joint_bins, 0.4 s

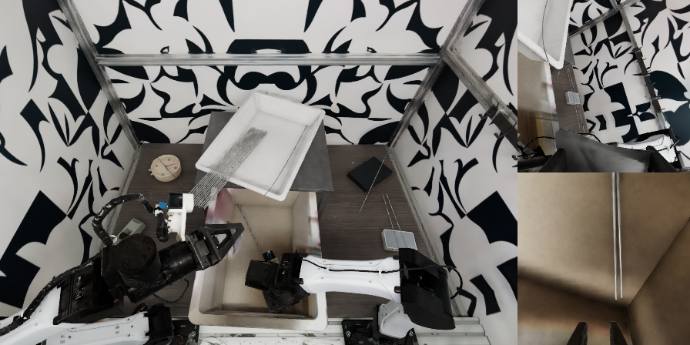R joints 75 95 64 -58 1 54, 80 -28 71, 2 0 -100, 35 -94 0, 19. L joints -72 38 63 -33 -16 -66, 126 94 409, 57 -80 -17, -26 -38 89, 61. Camera -106 48 903, 61 -1 -79, 0 -100 1

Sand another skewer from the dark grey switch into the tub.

128 126 130 125 129 129 59 128 128 128 128 128 128 160
